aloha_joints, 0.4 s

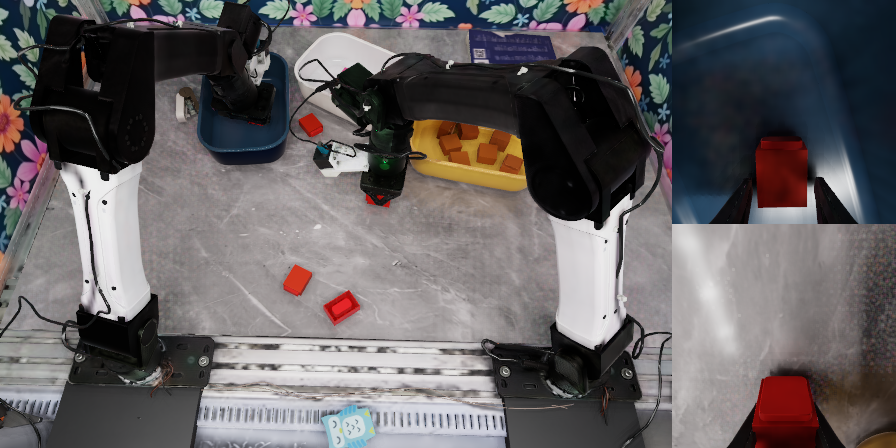R joints 42 120 88 -57 0 -37, 294 -45 28, -1 0 -100, 98 -19 -1, 31. L joints -13 122 86 -33 0 -1, 466 195 21, 33 -7 -94, -23 -97 0, 46. Camera -133 20 693, 48 2 -88, 3 -100 0
[-0.222, 2.133, 1.504, -0.583, -0.002, -0.013, 0.48, 0.730, 2.100, 1.533, -0.994, 0.001, -0.652, 0.33]

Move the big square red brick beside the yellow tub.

[-0.222, 2.133, 1.504, -0.583, -0.002, -0.013, 0.50, 0.727, 2.111, 1.524, -0.973, 0.006, -0.664, 0.56]
